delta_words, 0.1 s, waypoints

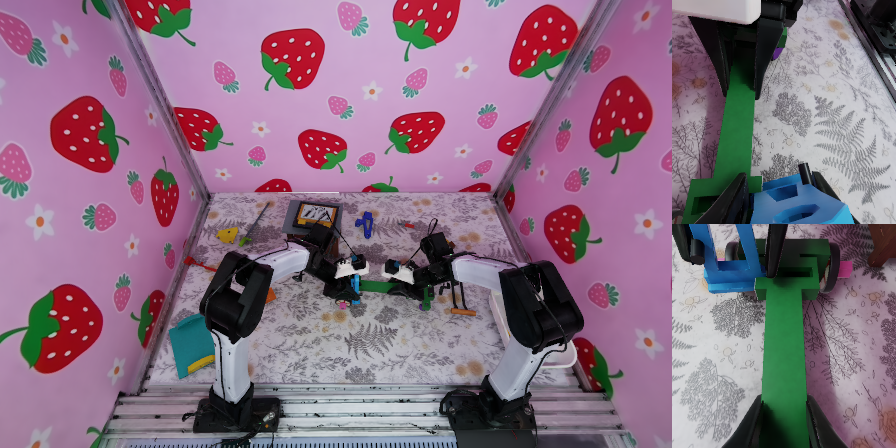R 160 838 443, -71 70 9, 10 -3 99, 28. L 51 810 419, 76 62 -20, -15 -14 -98, 45. Camera 885, -1 77 64, 100 1 0

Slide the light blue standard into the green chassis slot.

R left 2 near 6 tipnear 2 ccw 1 close 28 L away 5 tipaway 2 ccw 1 close 45
